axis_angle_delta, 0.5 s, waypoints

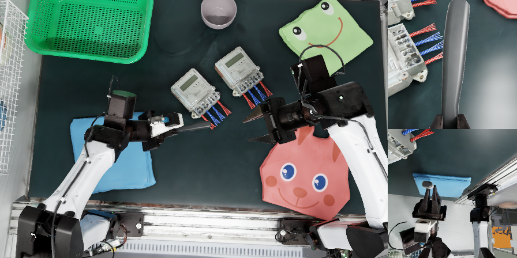R 275 -73 237, -20 69 -70, -95 -31 -4, 45. L 281 126 99, 12 -75 -65, -97 -22 7, 15. Camera 175 59 940, 13 1 -99, 4 -100 0

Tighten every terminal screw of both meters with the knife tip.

right position: 0.0 0.0 0.0; rotation: 0.00 0.74 -0.67 0.1; gripper: 4.5
left position: -3.6 -10.5 4.8; rotation: -0.82 -0.41 0.39 23.3; gripper: 0.0
